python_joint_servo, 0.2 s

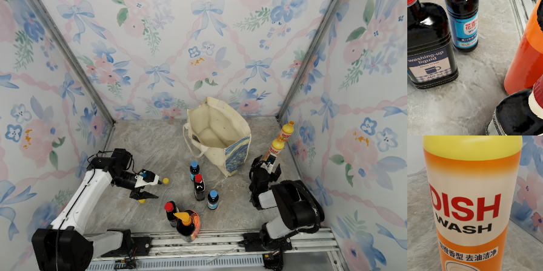R joints 9 91 12 68 44 7, 334 -373 127, 80 -59 -14, -59 -81 2, 86. L joints -4 73 61 -80 53 93, 176 156 214, -10 -79 -60, -99 13 0, 55. Camera -90 -32 918, 61 -1 -80, -3 -100 -1
right.servo_j([0.159, 1.584, 0.212, 1.182, 0.770, 0.118])
right.gripper.move(0.086)
left.servo_j([-0.073, 1.274, 1.071, -1.399, 0.922, 1.626])
left.gripper.move(0.055)

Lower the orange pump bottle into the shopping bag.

right.servo_j([0.163, 1.561, 0.211, 1.208, 0.762, 0.097])
right.gripper.move(0.088)
left.servo_j([-0.212, 1.241, 1.140, -1.555, 0.971, 1.684])
left.gripper.move(0.056)
